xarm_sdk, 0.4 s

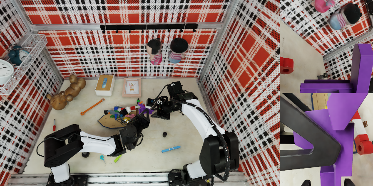R 299 -138 191, 18 66 -73, 98 -8 17, 36. L 293 -89 208, 92 -38 -2, -19 -51 84, 40. Camera -133 -64 879, 64 0 -77, -1 -100 -1
right.set_servo_cartesian([298.9, -138.2, 191.3, 167.1, -41.4, 94.0])
right.set_gripper_position(328)
left.set_servo_cartesian([293.0, -89.2, 208.3, 91.7, -33.1, 66.5])
left.set_gripper_position(360)

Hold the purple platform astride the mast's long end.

right.set_servo_cartesian([281.6, -160.5, 250.0, 180.2, -47.2, 77.1])
left.set_servo_cartesian([293.0, -89.2, 208.3, 91.7, -33.1, 66.4])
left.set_gripper_position(0)
